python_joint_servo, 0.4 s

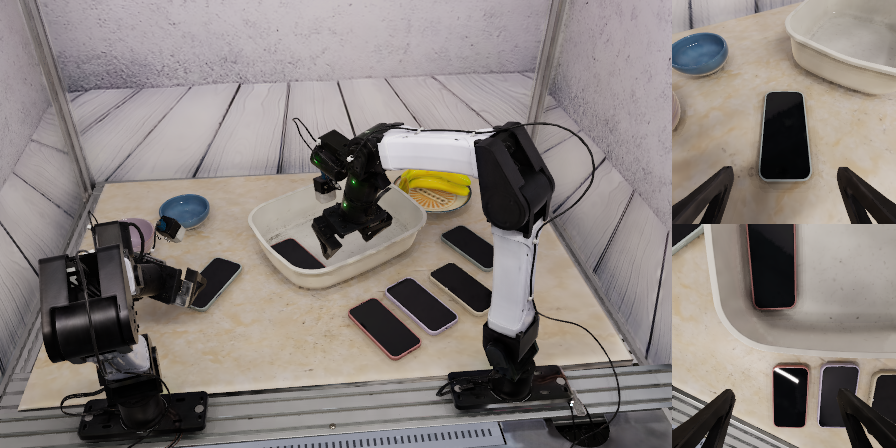R joints 45 98 81 -60 2 14, 265 -55 148, 20 14 -97, 51 -86 -2, 86. L joints 13 58 16 -2 34 28, 268 268 89, 70 -42 -58, -51 -86 2, 86. Camera -614 38 865, 79 -6 -60, -9 -100 -1
right.servo_j([0.787, 1.704, 1.407, -1.042, 0.041, 0.249])
right.gripper.move(0.086)
left.servo_j([0.222, 1.009, 0.273, -0.043, 0.600, 0.481])
left.gripper.move(0.086)

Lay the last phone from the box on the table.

right.servo_j([0.731, 2.145, 1.957, -1.098, -0.002, 0.166])
right.gripper.move(0.087)
left.gripper.move(0.087)
